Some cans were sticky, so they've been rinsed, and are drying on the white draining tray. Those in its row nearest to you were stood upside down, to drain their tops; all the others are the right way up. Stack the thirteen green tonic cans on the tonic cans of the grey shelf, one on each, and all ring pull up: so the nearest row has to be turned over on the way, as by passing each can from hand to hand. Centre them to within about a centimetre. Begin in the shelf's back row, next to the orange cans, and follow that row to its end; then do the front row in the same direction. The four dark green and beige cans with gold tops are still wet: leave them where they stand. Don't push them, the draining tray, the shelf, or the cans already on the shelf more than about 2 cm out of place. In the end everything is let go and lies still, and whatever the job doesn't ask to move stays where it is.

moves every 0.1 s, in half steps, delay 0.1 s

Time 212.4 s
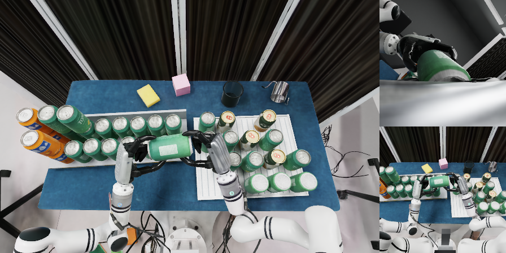C568 R496633288401485503513426566065e582637232 L477634285596483523472425560061e403639223

L498500501500498500460
L498500501500498500460
L498498501500500500460
hold
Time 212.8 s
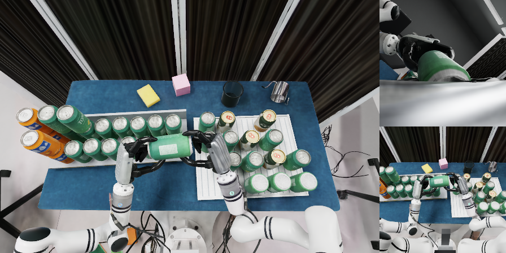C568 R496633288401485503513426566064e582637232 L477634285596483523472425560061e403639223

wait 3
R498500501500498500535
R498500501500498500535
R500502500500500500521
R501504502499502498506 L504498495
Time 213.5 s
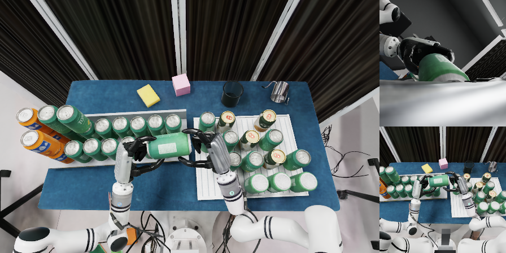C568 R495633287401485502513426566084e582637232 L476634285596484524472425560061e403639223

R500504503 L504498495
L504498495
hold
R521500504 L495500496
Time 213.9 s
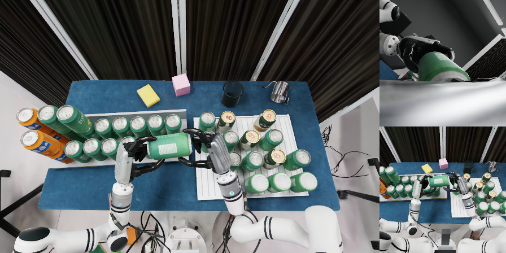C568 R495633288401485503513426566084e583636232 L476634285596484523472425560061e403639223

R540498507 L488502497
R560498509 L479502499
R566498507502500496500 L473502501501498504490
R569504505503500488500 L466502506501498512490
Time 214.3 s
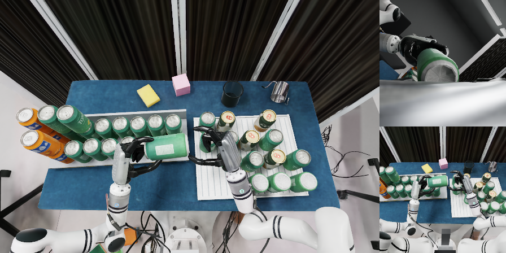C568 R506632289401485503513426566084e589632231 L473634285596484524473424559061e400637223

R570508502502500483500 L462502509499498516490
R568514496502502476500 L456506519496498524490
R564520491501502469500 L451510528493498533490
R556526487500502467500 L447508533491498537490
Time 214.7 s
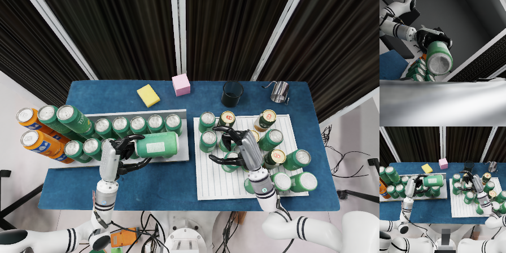C568 R520635289400502503501424565084e599622228 L464635288597501525485422561061e392627223

R550528487502502466500 L449506532491498537490
R541530484502502466500 L453506531494498538490
R538530483500502464500 L454506533492496539490
R535530480500500467500 L454506533491496537490
